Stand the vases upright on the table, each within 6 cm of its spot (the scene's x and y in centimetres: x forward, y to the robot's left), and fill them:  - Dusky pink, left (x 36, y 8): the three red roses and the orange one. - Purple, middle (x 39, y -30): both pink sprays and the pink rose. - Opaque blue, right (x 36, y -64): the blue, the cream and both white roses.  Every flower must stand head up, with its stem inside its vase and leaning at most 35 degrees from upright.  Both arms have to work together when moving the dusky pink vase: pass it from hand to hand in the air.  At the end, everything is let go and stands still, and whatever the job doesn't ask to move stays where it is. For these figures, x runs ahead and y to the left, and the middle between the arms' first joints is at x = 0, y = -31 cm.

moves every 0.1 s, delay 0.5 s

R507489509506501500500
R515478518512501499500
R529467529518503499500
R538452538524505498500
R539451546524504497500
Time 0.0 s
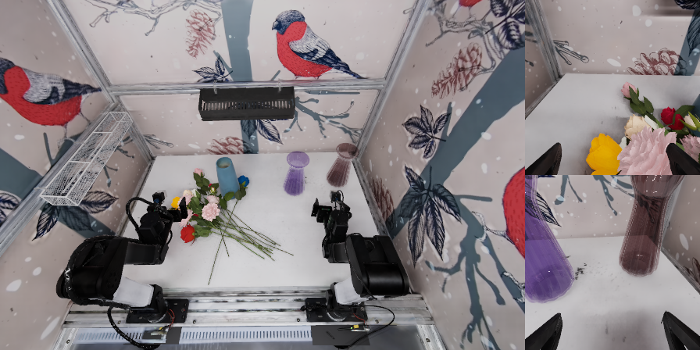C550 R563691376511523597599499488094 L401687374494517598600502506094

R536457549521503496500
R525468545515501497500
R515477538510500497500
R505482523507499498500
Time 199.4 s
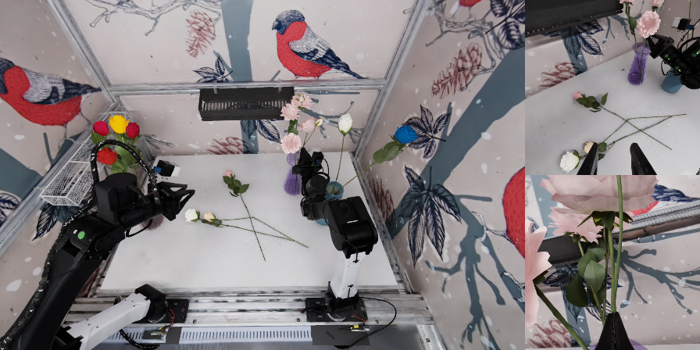C550 R536649410489466594596519519003 L443627343553543573581501441030

R500503501
R500503501
R500503501
R500503501
R500503501
R500503501
R500503501
R500503500499501500522
R500503500499501500522
R500502499500501500516
R500499497
R502499484
R504498472
R506496458
R506486450504501501500
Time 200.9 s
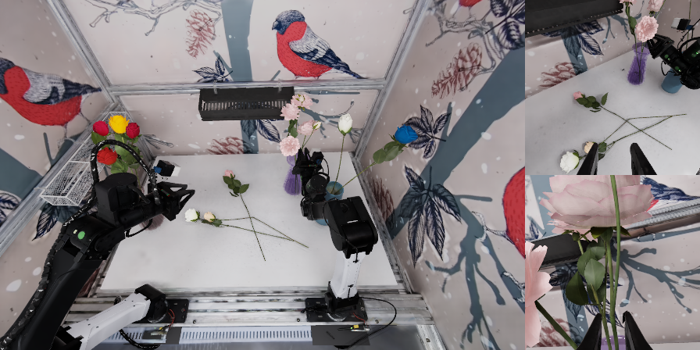C550 R536650410489467594596519519023 L443627343553543573581501441030

R506478446507501501500
R504471446509501500500
R491481457505500495500
R480494467499499489500
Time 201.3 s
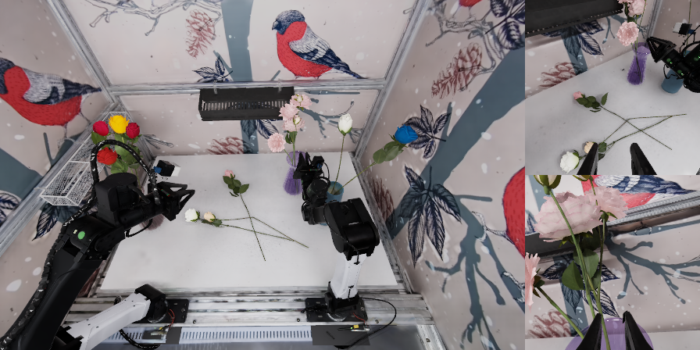C550 R537655406489472595597519517023 L443627343553543573581501441030

R463514478492496481500
R453530483486494475500
R448539483484491471500
R448543482484490468500
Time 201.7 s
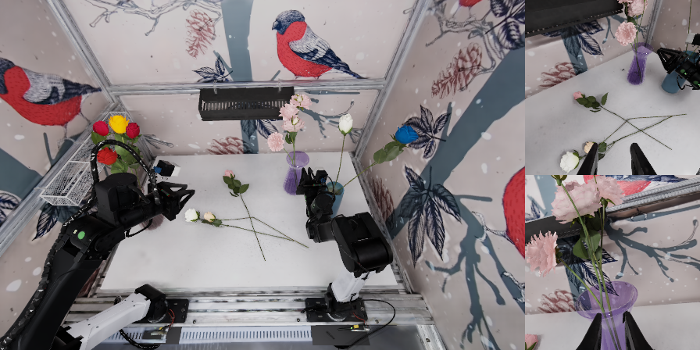C550 R538660391488479597597519516023 L443627343553543573581501441030

R451541478486488467500
R452538476488486466500
R455534474489484466500
R457530474490483467500
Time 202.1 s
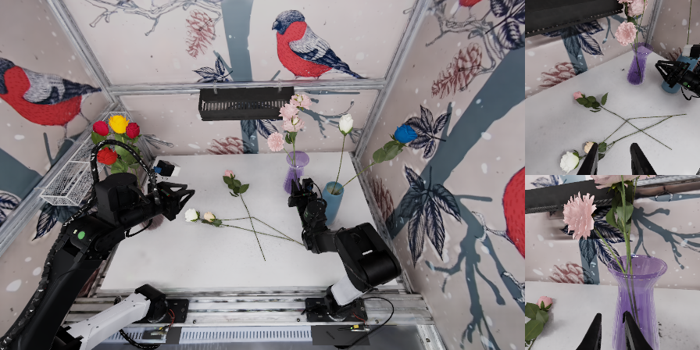C550 R525669383477496597597504523023 L443627343553543573581501441030

R462528472490481467500
R467530469488480467500
R475527468484481470500
R481523467481483472500
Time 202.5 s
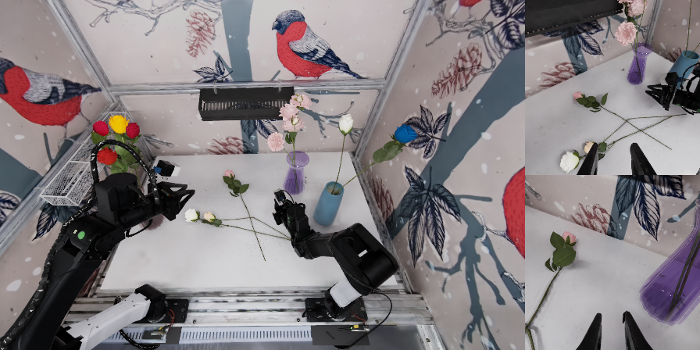C550 R508689374465528589588479542023 L443627343553543573581501441030

R493503481476491482500
R501487493472497490500
R508473504469502494500
R513468507467504496500
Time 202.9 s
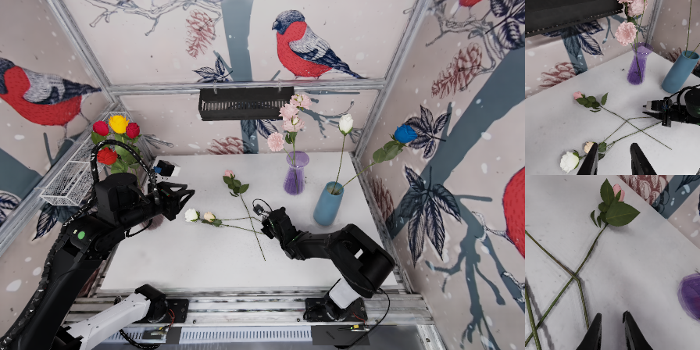C550 R496702363461555574566461564023 L443627343553543573581501441030

R510474499466500494500
R506481489465495493500
R496499488470491493500
R488512491475490495500
